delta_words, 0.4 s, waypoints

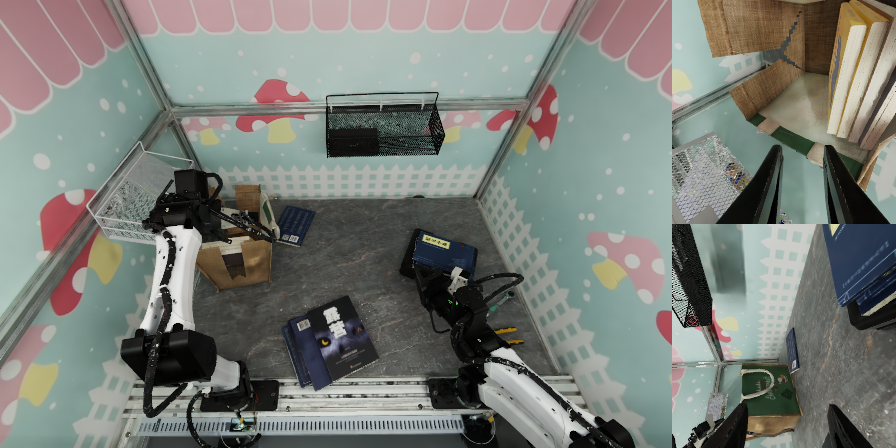R 236 723 406, -40 23 89, 19 97 -17, 55. L -325 592 494, -15 80 58, 14 60 -79, 27. Camera 890, 0 77 64, 100 0 0

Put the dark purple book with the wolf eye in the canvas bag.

R left 65 down 38 near 42 tipnear 5 ccw 39 tipright 6 close 1 L right 0 tipaway 0 open 1
